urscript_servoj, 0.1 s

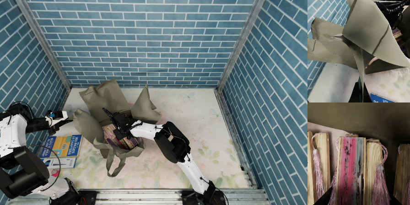R joints 53 132 97 -24 9 13, 357 122 17, 43 32 -85, 59 -81 0, 64. L joints 35 85 75 -78 60 116, 291 330 240, 51 -70 -50, -85 -32 -41, 4. Camera -132 -58 880, 64 -1 -77, -1 -100 1
servoj([0.9220, 2.3048, 1.7015, -0.4200, 0.1583, 0.2347]) # right
rq_move(77) # right
servoj([0.6192, 1.4880, 1.3168, -1.3597, 1.0484, 2.0235]) # left
rq_move(244) # left

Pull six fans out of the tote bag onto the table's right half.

servoj([0.9389, 2.2256, 1.6152, -0.4678, 0.1541, 0.2557]) # right
rq_move(188) # right
servoj([0.6192, 1.4878, 1.3168, -1.3607, 1.0497, 2.0235]) # left
rq_move(246) # left
